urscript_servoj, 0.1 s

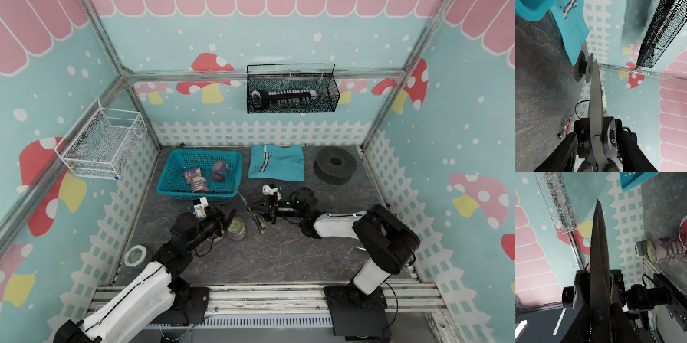R joints 40 97 39 59 -48 104, 248 56 214, 6 100 0, -23 1 -97, 16. L joints -30 39 17 13 13 -94, 242 119 221, 71 -68 -16, 20 -2 98, 42. Camera -118 42 881, 62 -1 -79, -1 -100 1
servoj([0.6958, 1.6878, 0.6734, 1.0212, -0.8357, 1.8101]) # right
rq_move(211) # right
servoj([-0.5294, 0.6867, 0.3042, 0.2208, 0.2329, -1.6464]) # left
rq_move(141) # left

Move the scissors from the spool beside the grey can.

rq_move(255) # right
servoj([-0.5443, 0.7742, 0.3089, 0.3036, 0.2164, -1.6438]) # left
